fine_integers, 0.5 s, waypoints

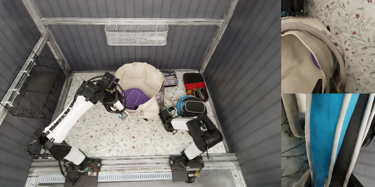R 255 -341 42, 43 -75 -50, 5 -53 84, 49. L 243 66 287, 21 -42 -88, -47 75 -47, 9. Camera -161 -16 970, 57 -3 -82, -3 -100 1
25486,-34145,4158,21026,3127,4520,4850,24327,6572,28686,-8039,28495,-7296,916

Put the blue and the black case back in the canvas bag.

25557,-35350,4933,19367,2343,5429,3726,24333,6587,28682,-8044,28493,-7290,0
